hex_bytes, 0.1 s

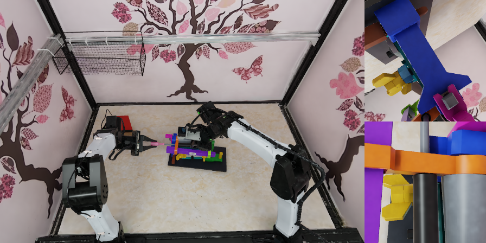R 45 739 484, -49 86 15, 4 -14 99, 15. L -130 746 492, 87 44 24, 4 -54 84, 15. Camera 894, 0 77 64, 100 0 0

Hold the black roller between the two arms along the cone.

800800800800800800B128077FB7FE8038067F7FF1
